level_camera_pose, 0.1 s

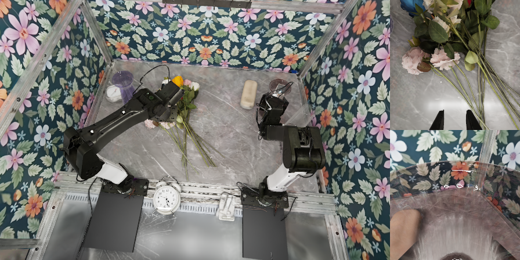R 392 796 597, 40 23 89, 91 -4 -40, 71. L -111 753 462, 3 91 41, 100 0 -7, 24. Camera 946, 1 89 46, 100 -1 0
R598699399540523589591496460071 L472688366503591541600500493024

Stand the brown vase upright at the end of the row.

R599697398542519589590499457029 L472688366502591541600501493024
